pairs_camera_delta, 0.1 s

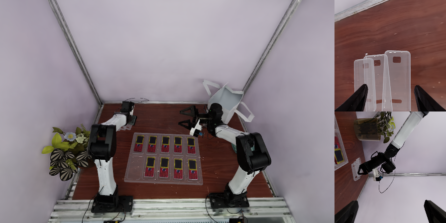R 80 39 809, -100 0 -2, 2 -66 -75, 94. L -281 53 1040, -19 8 98, 94 29 16, 69. Camera 903, 3 -65 -76

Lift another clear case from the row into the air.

R: position x=+0 y=+0 z=+0 rotation rx=-0.1 ry=+0.0 rz=+0.0 grip=-1 | L: position x=-1 y=+6 z=+5 rotation rx=-0.9 ry=+0.0 rz=-0.1 grip=+1
